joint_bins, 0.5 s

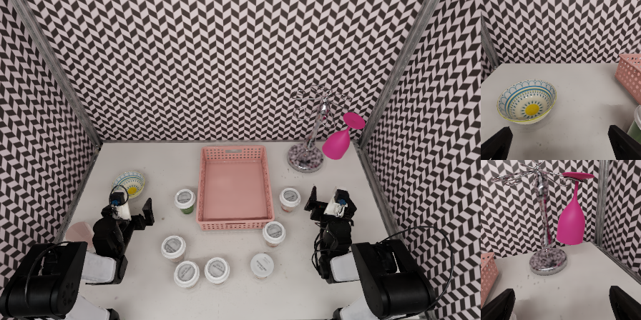R joints 6 90 14 77 17 5, 374 -317 154, 98 -20 0, -20 -98 -7, 94. L joints 2 91 14 67 3 0, 375 307 109, 99 -2 -17, -1 -100 2, 93. Camera -104 -26 884, 64 -1 -76, -1 -100 1

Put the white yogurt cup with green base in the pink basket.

128 128 128 128 128 128 255 133 82 149 29 164 156 254
